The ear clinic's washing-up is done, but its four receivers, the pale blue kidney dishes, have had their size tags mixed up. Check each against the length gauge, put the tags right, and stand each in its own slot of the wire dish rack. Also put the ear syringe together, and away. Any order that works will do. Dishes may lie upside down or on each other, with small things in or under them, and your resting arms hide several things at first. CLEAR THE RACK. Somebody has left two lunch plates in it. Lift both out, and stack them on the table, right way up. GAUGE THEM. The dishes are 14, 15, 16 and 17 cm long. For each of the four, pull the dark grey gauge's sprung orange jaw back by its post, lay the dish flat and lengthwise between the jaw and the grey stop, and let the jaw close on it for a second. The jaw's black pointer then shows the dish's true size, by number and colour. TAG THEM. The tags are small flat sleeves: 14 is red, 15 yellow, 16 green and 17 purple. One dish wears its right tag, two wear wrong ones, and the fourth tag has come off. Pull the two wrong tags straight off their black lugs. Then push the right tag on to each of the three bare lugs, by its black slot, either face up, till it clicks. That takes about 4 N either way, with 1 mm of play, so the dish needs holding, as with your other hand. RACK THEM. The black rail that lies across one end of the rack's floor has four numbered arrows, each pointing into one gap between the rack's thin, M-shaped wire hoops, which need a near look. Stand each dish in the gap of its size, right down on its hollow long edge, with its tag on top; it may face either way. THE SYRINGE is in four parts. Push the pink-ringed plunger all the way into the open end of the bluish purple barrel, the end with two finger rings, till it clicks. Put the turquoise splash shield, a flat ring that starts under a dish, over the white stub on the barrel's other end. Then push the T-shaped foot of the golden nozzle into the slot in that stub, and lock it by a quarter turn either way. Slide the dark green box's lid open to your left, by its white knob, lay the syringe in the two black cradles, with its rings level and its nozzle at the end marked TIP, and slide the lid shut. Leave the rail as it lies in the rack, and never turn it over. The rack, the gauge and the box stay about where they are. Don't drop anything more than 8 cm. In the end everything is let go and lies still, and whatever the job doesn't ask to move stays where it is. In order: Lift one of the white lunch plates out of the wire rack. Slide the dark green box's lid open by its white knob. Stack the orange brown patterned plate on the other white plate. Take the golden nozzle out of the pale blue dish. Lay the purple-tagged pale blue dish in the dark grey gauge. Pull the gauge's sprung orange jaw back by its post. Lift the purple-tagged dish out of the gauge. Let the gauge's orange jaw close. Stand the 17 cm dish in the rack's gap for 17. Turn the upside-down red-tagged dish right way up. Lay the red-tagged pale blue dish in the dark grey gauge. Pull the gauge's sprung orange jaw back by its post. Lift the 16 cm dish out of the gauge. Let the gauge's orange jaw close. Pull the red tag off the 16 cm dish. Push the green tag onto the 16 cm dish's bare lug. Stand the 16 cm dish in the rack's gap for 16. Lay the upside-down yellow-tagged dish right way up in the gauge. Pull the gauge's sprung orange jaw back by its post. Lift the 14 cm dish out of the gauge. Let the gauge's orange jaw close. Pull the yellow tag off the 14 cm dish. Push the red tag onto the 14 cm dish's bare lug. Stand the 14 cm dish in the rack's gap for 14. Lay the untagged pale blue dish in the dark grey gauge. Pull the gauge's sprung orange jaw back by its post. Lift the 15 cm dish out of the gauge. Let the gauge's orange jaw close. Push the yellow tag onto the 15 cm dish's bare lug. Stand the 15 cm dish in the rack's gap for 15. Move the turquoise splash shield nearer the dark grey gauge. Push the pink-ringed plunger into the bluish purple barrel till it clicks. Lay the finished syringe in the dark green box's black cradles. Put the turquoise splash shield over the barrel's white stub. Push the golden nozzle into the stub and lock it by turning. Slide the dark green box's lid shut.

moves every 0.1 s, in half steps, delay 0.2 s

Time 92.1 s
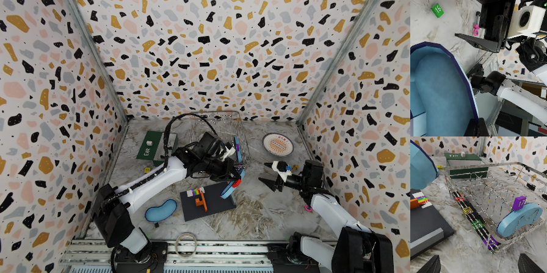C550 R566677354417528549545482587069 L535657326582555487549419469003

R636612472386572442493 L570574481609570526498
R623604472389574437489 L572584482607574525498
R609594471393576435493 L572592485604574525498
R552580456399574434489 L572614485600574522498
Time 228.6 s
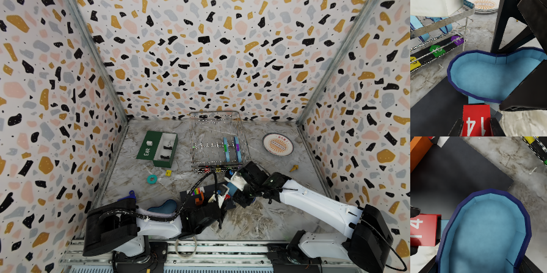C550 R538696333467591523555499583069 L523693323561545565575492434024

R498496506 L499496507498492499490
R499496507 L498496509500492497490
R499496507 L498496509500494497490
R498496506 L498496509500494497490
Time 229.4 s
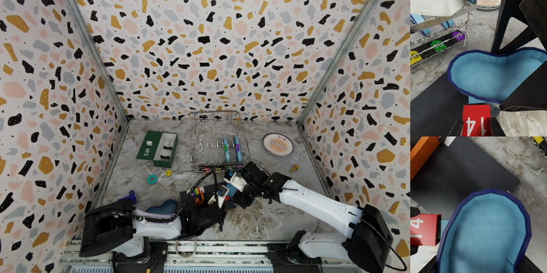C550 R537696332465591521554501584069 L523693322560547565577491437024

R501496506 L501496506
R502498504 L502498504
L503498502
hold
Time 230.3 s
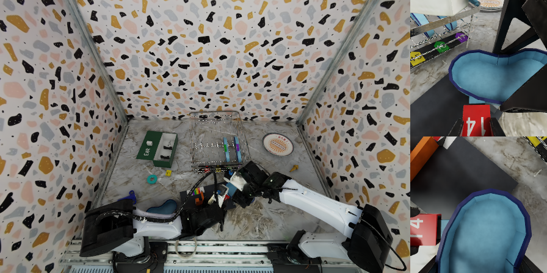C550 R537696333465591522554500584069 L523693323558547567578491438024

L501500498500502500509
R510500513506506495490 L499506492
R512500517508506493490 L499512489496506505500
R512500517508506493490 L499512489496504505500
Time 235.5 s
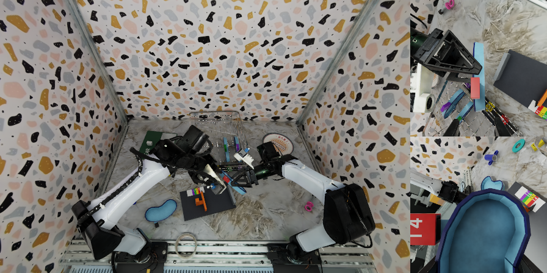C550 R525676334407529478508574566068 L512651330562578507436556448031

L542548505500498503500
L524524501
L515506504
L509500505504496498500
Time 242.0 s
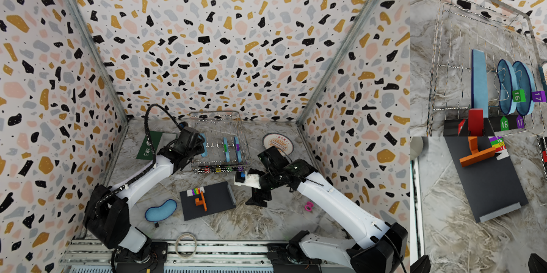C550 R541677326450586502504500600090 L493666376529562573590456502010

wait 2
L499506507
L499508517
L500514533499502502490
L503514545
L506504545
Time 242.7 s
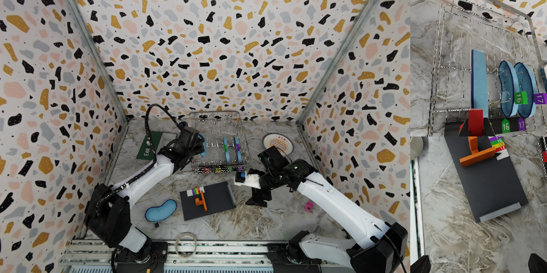C550 R541677326450586502504500600090 L492668378528563573590457503010

L506498538501504498490
L510490520501504496490
L511488511501504496490
L513488503501506496490
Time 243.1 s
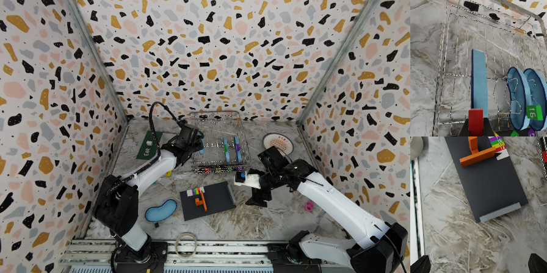C550 R541677326450586502504500600090 L490671384525564572591459505010

L512490501501506496490
L510492500501504496490
L509492502
L509492502
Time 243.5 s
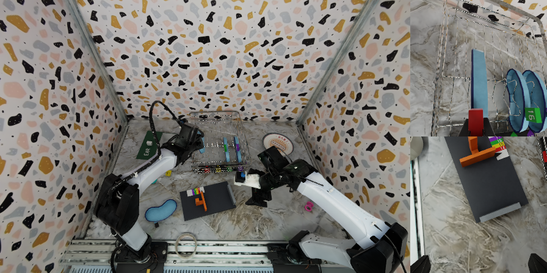C550 R541677326450586502504500600090 L491671385526564572591458504010

L506492502
L504496501
hold
hold
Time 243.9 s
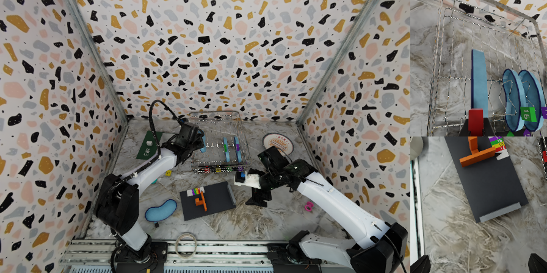C550 R541677326450586502504500600090 L492670385528563573590457503010

hold
L500508500499500502490
L502512501500502503490
L500518503
L499522502503502502490
L496528499
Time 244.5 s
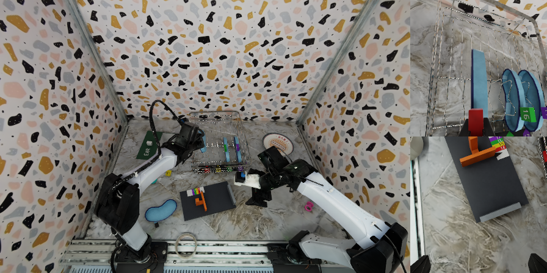C550 R541677326450586502504500600090 L492670385528563572590457502010

L494536495
L496544492495500514490
L499548492494498524490
L506548492493498525490
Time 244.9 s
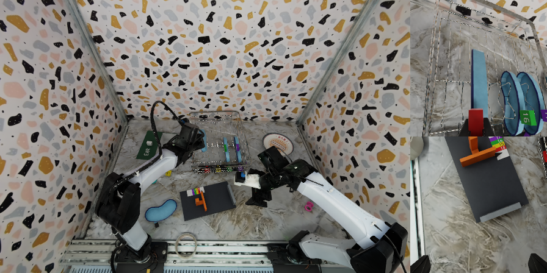C550 R541677326450586502504500600090 L493671386529561574590456501010

L512540491495498526490
L510524490495500519490
L502510491499500514490
L492506491499498512490
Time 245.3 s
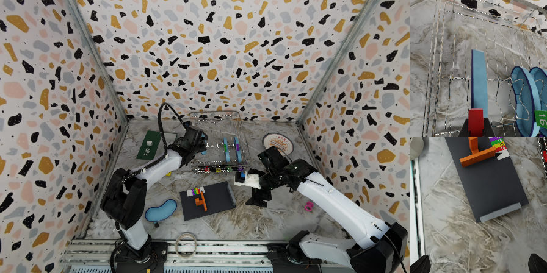C550 R541677326450586502504500600090 L494677387524565572593464502010

L492506491497498510490
L492506491498498509490
L495506491497498508490
L495506491497500508490
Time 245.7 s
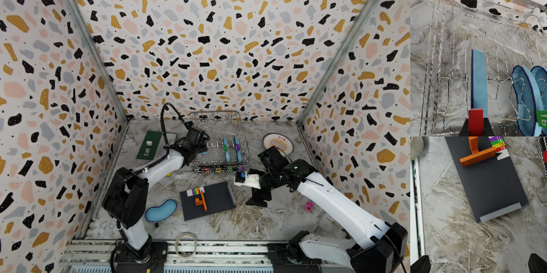C550 R541677326450586502504500600090 L494677387522565573594466502010

L497504490
L499502494
hold
hold
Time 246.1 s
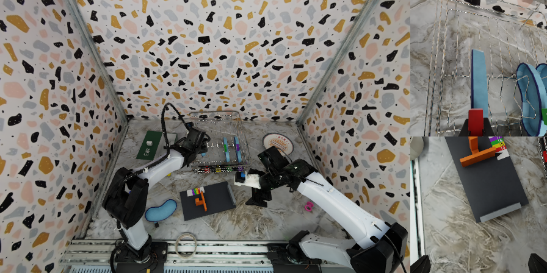C550 R541677326450586502504500600090 L494678386520567572595469502010

L499496502
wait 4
L506508499
L511520499502498501490
L517534498503498502490
L522550497505496504490
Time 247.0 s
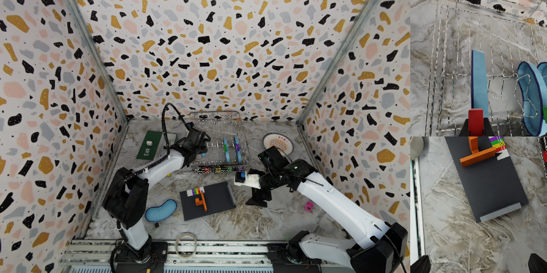C550 R541677326450586502504500600090 L494679385520567572595470502010

L520560498
L512566497
L508562496497498500490
L505556496496498499490
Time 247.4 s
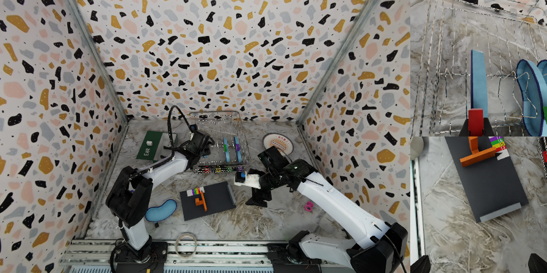C550 R541677326450586502504500600090 L497682385518566573596472501010

L504544495
L502538494
L501532493
L501532493
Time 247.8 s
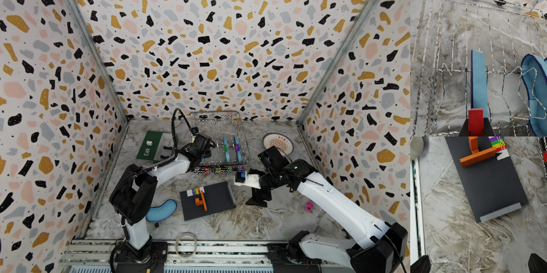C550 R541677326450586502504500600090 L498686385517566573596473502010

L501530493
L501530493
L501528493496500499530
L500518497497500500530
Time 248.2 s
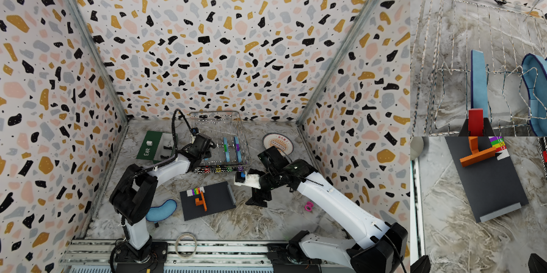C550 R541677326450586502504500600090 L498687385517567573596473502010

L500508500498500499522
L500504500
L500508497
L498508496
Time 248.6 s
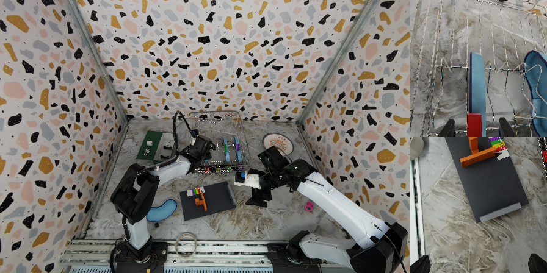C550 R541677326450586502504500600090 L498689385517566573596472503039

L496496489
L494484482
R484504501502498501500 L489466469495500504500
R469506501502496501500 L484446455494500505500
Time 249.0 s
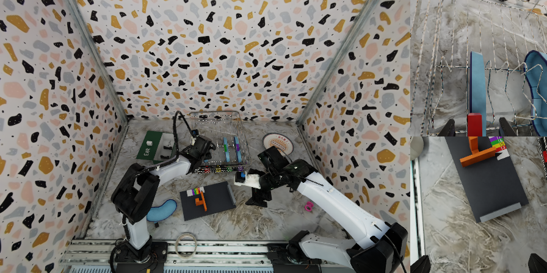C550 R541677326450586502504500600090 L498689385517567572596472503039

R424516504503490502500 L482414445494500505500
R387522511506486505500 L480388444496500505500
R352526517509482507500 L454386452494512511500
R334518525513482510500 L429394458494526518500
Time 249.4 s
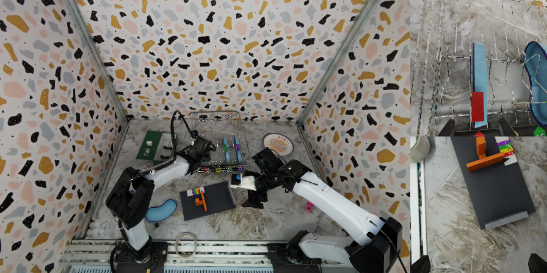C550 R534680324450587497498503600090 L497685379517570569597474503039

R324510528516480512500 L396424452494550528500
R322510524516476512500 L371448451494566534500
R327516517513474510500 L364464447501578534506
R332520511511472506500 L368480438507584533506
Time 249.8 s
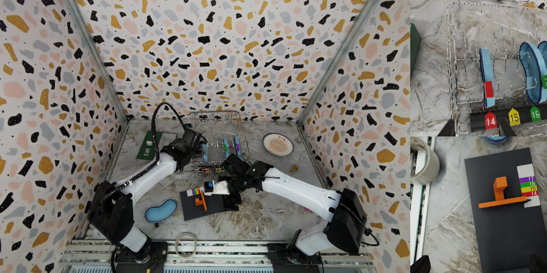C550 R510688322452587487482505598090 L486671374520572567598480493039

R337524505509472505500 L384488440511582529505
R342526498508470503500 L399484444514576524500
R360526495504470501500 L424484461512550514500
R375526491502470497500 L440486473505522506500
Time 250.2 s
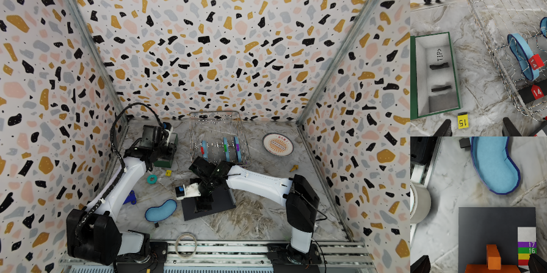C550 R483695322454586481467503594090 L459667370526573563594495466046

R405516495503478500500 L476488479502512501500
R428506498503486502500 L498488480501510498500
R467498497502492501500 L506486482501510498500
R483492499 L505486484502508497500
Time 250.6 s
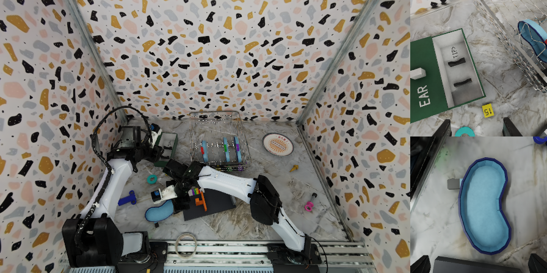C550 R461700322456587476455502589090 L447667368529573562591501458046

R494492498 L505486484502506497500
R494494498 L504486485502506497500
R493494499 L503488487
R490494500 L502494491
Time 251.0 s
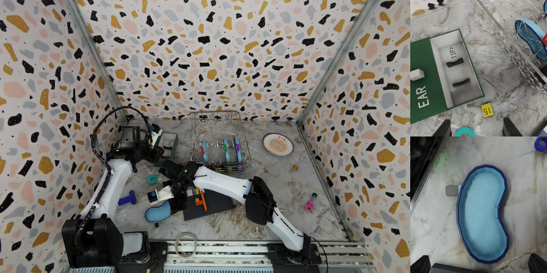C550 R459700321457587475453502588090 L448666367530573562590501456046

R492496501 L502500494
R494498498
R497502498
hold
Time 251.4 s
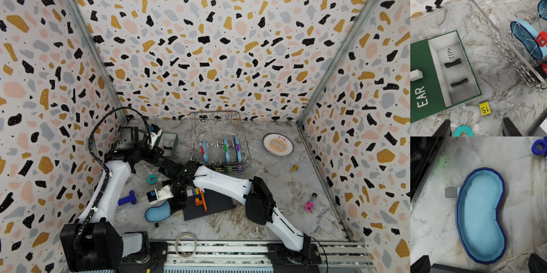C550 R458699322456586476453501588090 L448665366532572562589500454046

hold
hold
hold
hold
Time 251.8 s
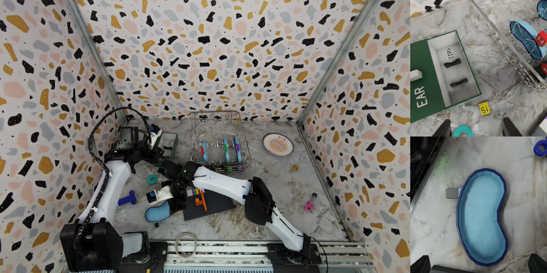C550 R458700321456587475452501588090 L448665366532572562589500454046

R490512497
R478524493
R455550486500504503500
R439570478502504504500
R441574482502506504500
R451566492504506505500
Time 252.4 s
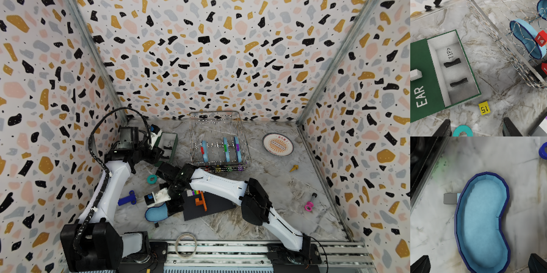C550 R454705319457586474451501587090 L448665366532572561589500454046

R469550504505506504500
R481538508505504504500
R490522513505506504500
R496518512504506501500
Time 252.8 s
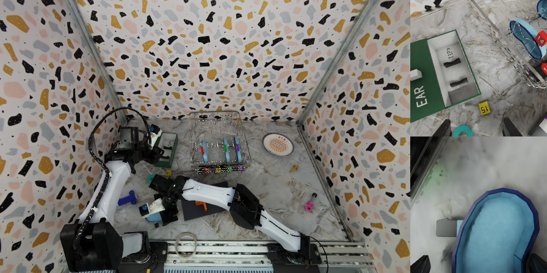C550 R448716314457586473450503586090 L448665366532572561589500454046

R500514510503506500500
R503514510502506497500
R504514511502506497500
R504514511502506497500
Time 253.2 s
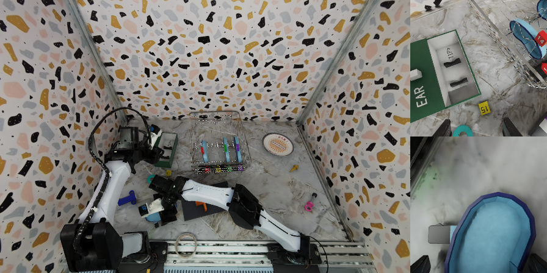C550 R447717314456586473450501587090 L448665366532572561589500454046

R504514508
R504512505
R503508502501502498465
R500502503500500500465
